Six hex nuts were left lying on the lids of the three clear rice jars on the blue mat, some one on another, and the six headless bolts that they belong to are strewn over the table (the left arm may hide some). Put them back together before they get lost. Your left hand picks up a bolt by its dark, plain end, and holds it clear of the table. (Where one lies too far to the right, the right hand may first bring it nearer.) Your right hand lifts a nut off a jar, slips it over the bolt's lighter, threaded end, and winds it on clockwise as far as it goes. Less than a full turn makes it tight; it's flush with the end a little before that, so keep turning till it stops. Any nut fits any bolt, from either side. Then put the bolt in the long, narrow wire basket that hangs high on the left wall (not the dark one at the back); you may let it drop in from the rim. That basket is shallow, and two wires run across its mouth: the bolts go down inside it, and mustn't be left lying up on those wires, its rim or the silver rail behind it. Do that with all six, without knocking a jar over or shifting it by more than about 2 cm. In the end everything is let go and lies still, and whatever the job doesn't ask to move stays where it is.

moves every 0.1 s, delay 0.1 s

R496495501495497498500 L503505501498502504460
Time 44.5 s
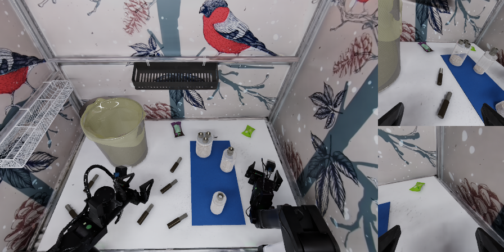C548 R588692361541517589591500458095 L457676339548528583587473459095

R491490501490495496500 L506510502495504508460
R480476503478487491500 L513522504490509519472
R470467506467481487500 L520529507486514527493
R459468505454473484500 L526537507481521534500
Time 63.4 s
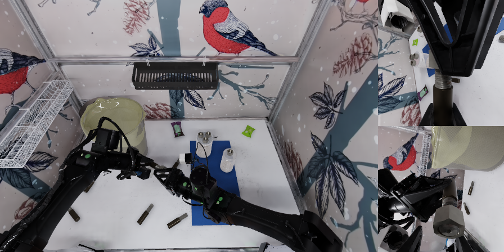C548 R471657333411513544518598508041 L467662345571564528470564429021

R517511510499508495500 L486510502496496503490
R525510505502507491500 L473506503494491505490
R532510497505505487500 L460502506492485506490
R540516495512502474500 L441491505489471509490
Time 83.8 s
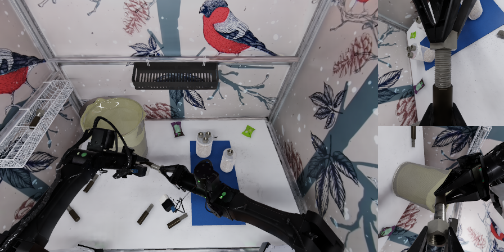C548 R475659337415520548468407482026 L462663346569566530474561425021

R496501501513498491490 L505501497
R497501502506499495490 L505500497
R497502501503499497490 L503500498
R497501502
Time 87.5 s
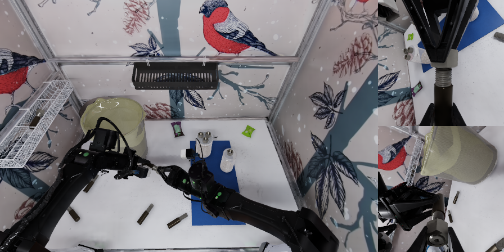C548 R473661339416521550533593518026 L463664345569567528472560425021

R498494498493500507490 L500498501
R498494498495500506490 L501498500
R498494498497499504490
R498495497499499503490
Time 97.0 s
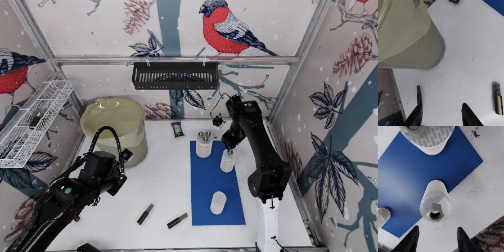C548 R548679379498599510570494571049 L441669335509577563579533448048

R501500497 L561549469491518486500
R500500497 L561549468490517487500
R500500497 L561549467490517487500
R501500497 L562549466489517488500
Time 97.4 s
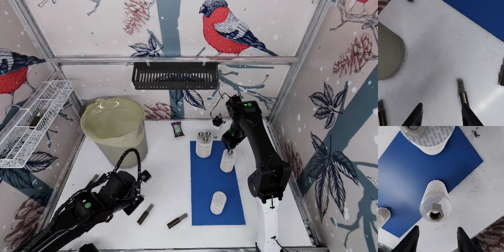C548 R548680379498599510570494571049 L458686323528582550569519430048

R501500497 L562551466488516490500
R500500497 L559547468488514491500
R500500498 L556542470488512491500
R500500498 L545530478491508492500
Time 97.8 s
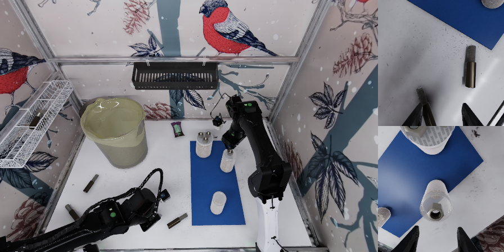C548 R548679379498599510570494571049 L474703312538586533557506418048

R501500498 L535521484493506493500
R501500498 L522510491496503494500
R500500498 L513505493498502495500
R500500498 L506504494498502497500
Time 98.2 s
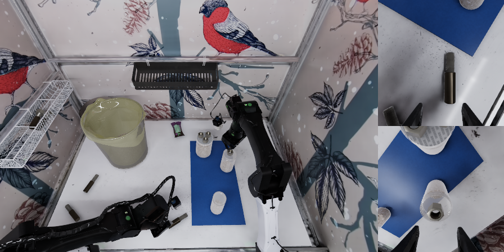C548 R548679379498599510570494571049 L482707310544585528554500416048

R500500498 L503505493498502499500
R500500498 L502505493498502500500
R500500498 L501505493498502501500
R501501498 L501505494498502501500
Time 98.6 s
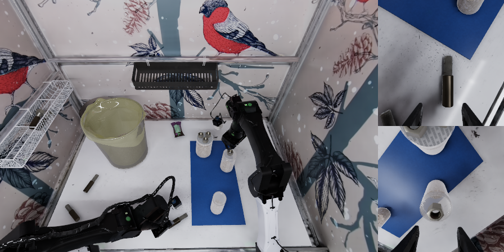C548 R548679379498599511570494571049 L483707309546585528554499416048

R501502497 L500504496
R501502497 L499504498
R500502497 L499502499
R500502497
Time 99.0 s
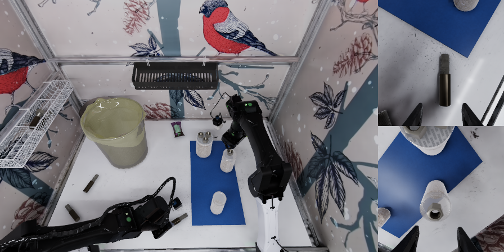C548 R548679379498599511570494571049 L483708308546585526553498415048

R501502497
R501502497
R501506496497492499500 L500504500499500502500
R501510496496483498500 L501507499499501503500
R501518495493475496500 L503515499497501506500
R501527494491469496500 L506518500496501507500
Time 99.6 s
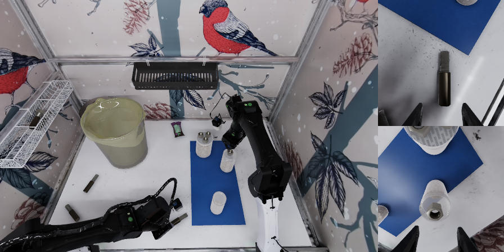C548 R548679379498599510562493578049 L483712308542588524552498415048

R501534494489476496500 L508520502496500508500
R501540495487484497500 L511516504496500506500
R500535498489491498500 L512512506497500505500
R500529499491495499500 L511511506498500504500
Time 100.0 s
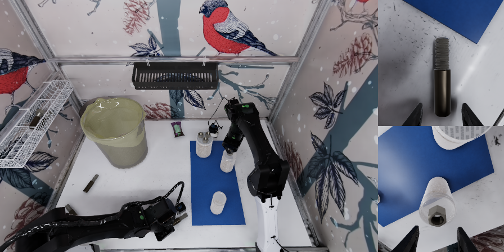C548 R548687378500600502547498588049 L483721307532593517552498415048

R501520498493497499500 L510506506499499503500
R501514497495498500500 L508503505499499502500
R501512497496498500500 L506500504
R501511497496499500500 L503500503
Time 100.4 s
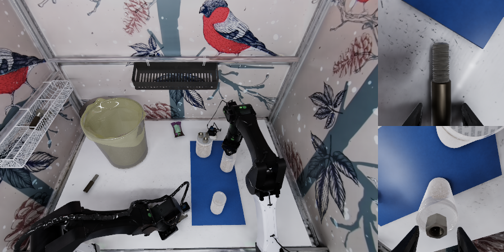C548 R548689378501600500545500589049 L485723308529594516552498415048

R500510498496499500500 L501500502
R500508499497499500500
R500508499497499500500
R500507499
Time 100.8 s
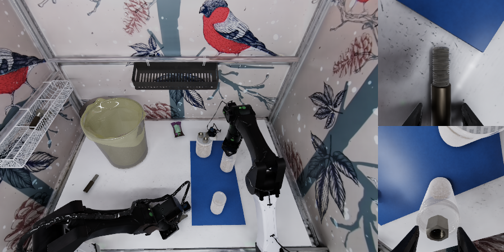C548 R548690377501600498544501590049 L486723308529594516552498415048

R500504499
R500502499
hold
hold
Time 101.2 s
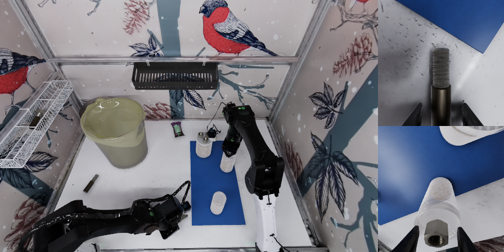C548 R549692377501600497544502590049 L486723308529594516552498415048

R499499498
R500499498
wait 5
R500499499500500500460 L499500500500500500460
R500499499500500500460 L499500500500500500460
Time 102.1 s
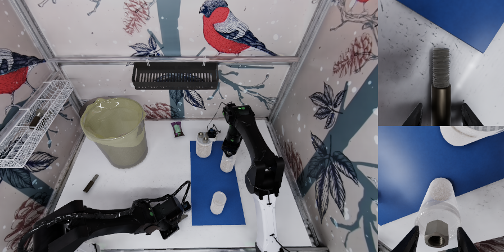C548 R549692377501600497544503590031 L486723308528595516552499415029

R500499499500500500469 L500500499500501499472
R500499499500500500475 L501500499500501499480
R500499499500500500475 L501500498500501499480
R500499499500500500475 L501500499500501499480
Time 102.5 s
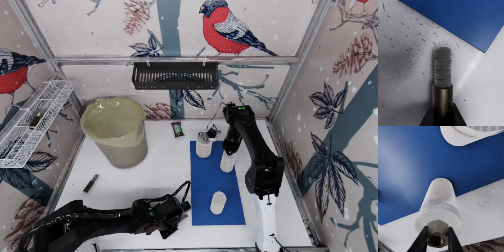C548 R548692377500600497544503590026 L486723308528595516553499415021

R500492499502500500490 L500494499501501497490
R500485499504500501490 L500487499502500495490
R494470495511497503490 L498471504505503491490
R488455492518494505490 L497455510508506487490
R471446484530484509490 L493440524512514486490
R452444489542476513490 L487434534515520488490
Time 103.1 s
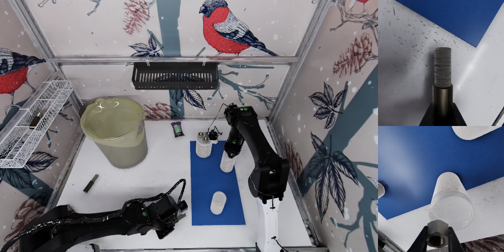C548 R549685367500600496541503591026 L483714310537591518549497413021

R431453494552466518490 L479435541517527493490
R417457507560461522490 L479432544520533494490
R412459513563458525490 L479430545525538494490
R408454514564457527490 L479429543528541494490
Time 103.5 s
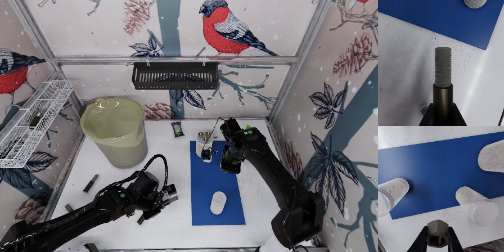C548 R534680347485597521507480598026 L473696325545586523532508406021

R403445511567455530490 L479429540532543495490
R397437502569453532490 L480427540536544496490
R393429493572452536490 L483432537537542496490
R389422485574451539490 L486439533537540498490
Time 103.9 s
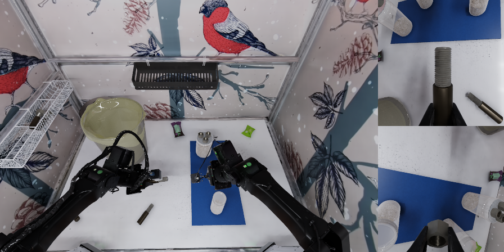C548 R516680340459582539477449583026 L462677340556578530502535406021

R389420483572454540490 L493453522531533498490
R388417479571456542490 L498462515525527498490
R393418486564462540490 L504473506517520497490
R399419492558469538490 L506479503512513496490
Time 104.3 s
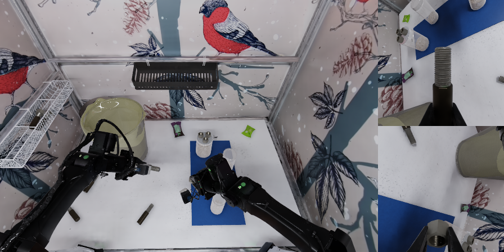C548 R499679336437564544464426557026 L458669347562572532479554419021

R412422497550476536490 L507482501508509496490
R426428503541482532490 L506483502507506495490
R444433505534488529490 L505483503506504495490
R463433508528494527490 L505483504506503495490
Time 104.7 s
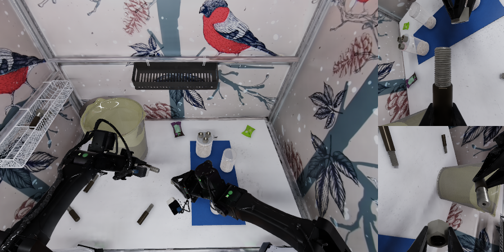C548 R482676333422548541464413533026 L459668346564571530475556421021

R478433510523498525490 L505484504505502496490
R482436510520499523490 L504487504505502497490
R484441508518499521490 L502491503504501498490
R485443507517499521490 L501496502
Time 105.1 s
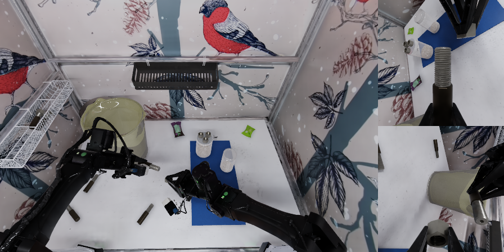C548 R480673334419541542468409527026 L460665347567567531475560424021

R485446507516499520490 L500498501
R487449507515500518490
R490454507513500517490
R492459507511500515490
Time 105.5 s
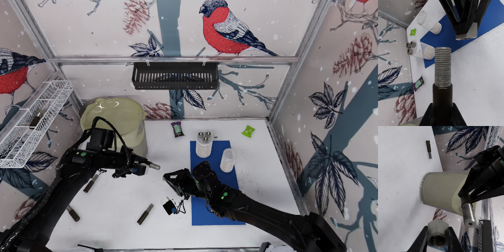C548 R478669334417535543472406522026 L460664347568567531475561425021

R493463507510501513490
R494467506509501512490
R495472505508501510490
R496476504506501509490 L499502500
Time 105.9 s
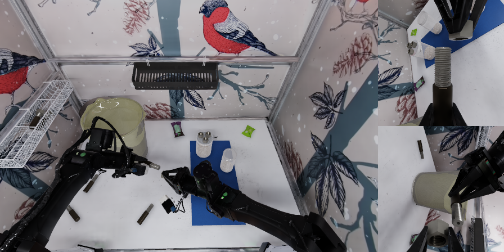C548 R476664335415528545478404517026 L460664347568566532475562425021

R497481503505501507490 L499503500
R498487503503501505490 L499502500
R499492502502500503490 L499502500
R500496501 L499503500
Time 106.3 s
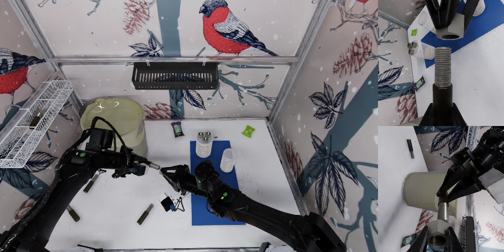C548 R475659336414521546484402513026 L460664347568566532475562425021

L499503500
L499502500
L499502500
R501501501500501499490 L501501500
R501502501 L503500499500501500490
R501502501 L505500498
R501502501 L506500497500502500490
R501502501 L509500496500503500490
R501502501 L510500495500504500490
R501502501507500495490 L513500493500505500490
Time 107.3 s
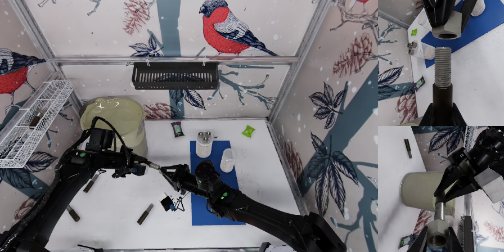C548 R475659336413520546484402513026 L461664347568566531475562425021

R501502501514498491490 L513500493500505500490
R501502500522496488490 L511500494500504500490
R500501500526495485490 L507500496
R498502500530495484490 L505500498
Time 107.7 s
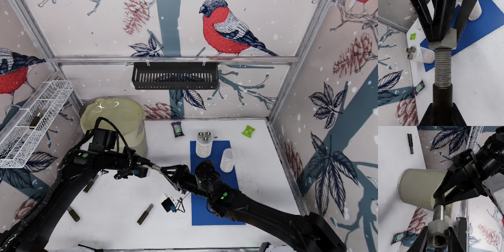C548 R476659336414521547475403497026 L463664345569566529472562426021

R495502500531495483490 L504500498
R495502499524497487490 L504500498
R495502499515498492490 L504500498
R497501500509499495490 L504500498
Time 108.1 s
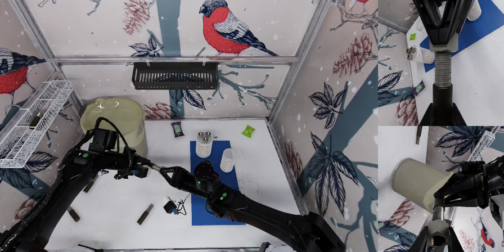C548 R475660336415521548464410475026 L463664345569566529472562426021

R497501500505499497490 L503500499
R497501500503499498490
R497501500
R498501500
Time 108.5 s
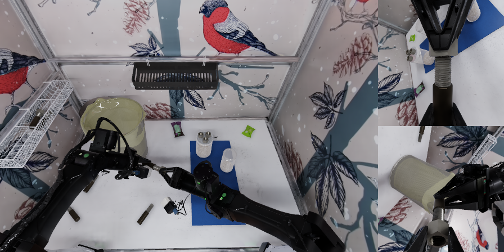C548 R475660336415521549462412471026 L464664345569566529471562427021

R498500499
hold
hold
hold
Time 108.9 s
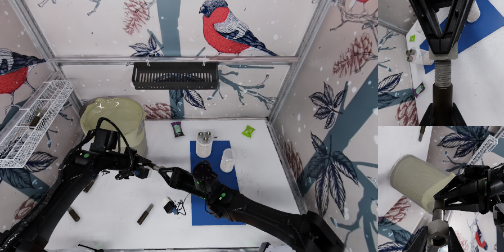C548 R475660336415521549462412471026 L464664345569566528471562427021

hold
R499500499493501505490
R499500500485503509490
R499499500468506518490
R499499500454509526490
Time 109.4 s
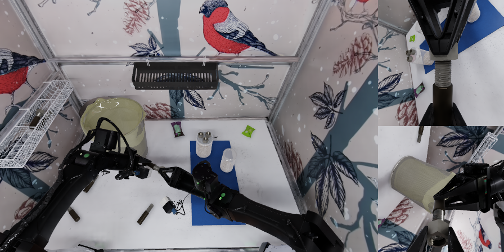C548 R474660337415521549466408481026 L464664345569566528471562427021

R499499500443511532490
R499499501437512536490
R499499501433513538490
R499499501431514539490
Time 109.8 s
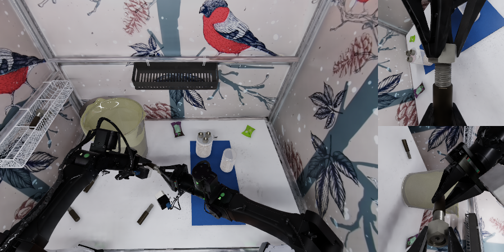C548 R474659337415521548497406535026 L465663345570566528471561426021

R499499500429514539490
R499499500429514539490
R499499501429514540490
R499499501429514540490
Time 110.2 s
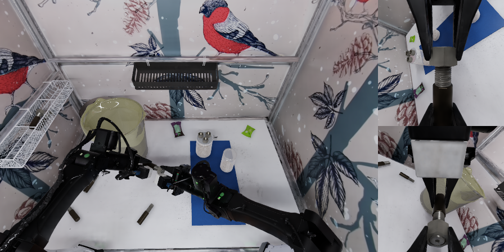C548 R474659337415520548534452581026 L465663345570566528471561427021

R499499501429514540490
R498499500429514540490
R498499500428514540490
R499496502425515543490 L501495503503501499490
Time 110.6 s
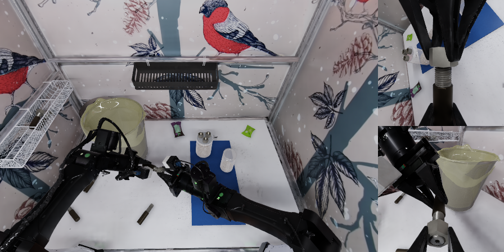C548 R473661337414522547550516585026 L464666343568569525471557423022

R500493503423517546490 L502491505506502498490
R501492503421517547490 L503491505506502498490
R501492503429516543490 L503491505506502498490
R500492502438513538490 L503491505505501498490
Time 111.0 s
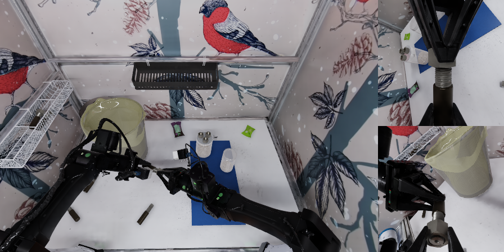C548 R473662337415522548547570553026 L464666344568569526470558424021

R500492502454510529490 L503492504505501498490
R500492501468506521490 L502492504504501498490
R500492501479504515490 L502493503504501498490
R499493500485502511490 L502494502503500498490
